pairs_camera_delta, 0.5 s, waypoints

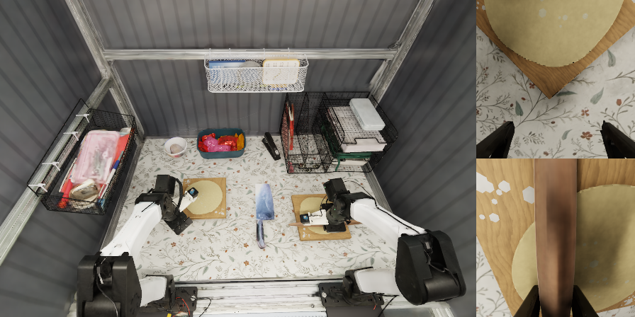R 343 252 876, 3 50 87, -3 -87 50, 27. L -232 222 855, 1 40 92, 72 64 -28, 88. Camera 882, -1 -63 -77

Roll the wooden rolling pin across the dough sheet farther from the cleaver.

R: position x=-3 y=-7 z=-2 rotation rx=+1.6 ry=-1.3 rz=+0.6 grip=-11 | L: position x=+1 y=+0 z=+0 rotation rx=+0.0 ry=-0.1 rz=+0.0
